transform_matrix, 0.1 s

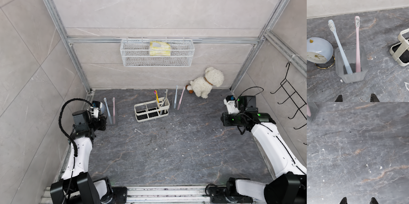R 326 -308 210, 57 5 -82, 9 -100 0, 26. L 350 352 189, 82 -15 -55, -18 -98 1, 26. Camera -122 86 885, 64 -1 -77, -1 -100 1
right matrix: 0.818 0.088 0.568 0.326 0.071 -0.996 0.052 -0.308 0.570 -0.002 -0.821 0.210; gripper: 0.026
left matrix: 0.545 -0.180 0.819 0.350 -0.094 -0.984 -0.154 0.352 0.833 0.007 -0.553 0.189; gripper: 0.026

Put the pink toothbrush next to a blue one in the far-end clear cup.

left matrix: 0.588 -0.171 0.790 0.340 -0.098 -0.985 -0.140 0.353 0.803 0.005 -0.596 0.185
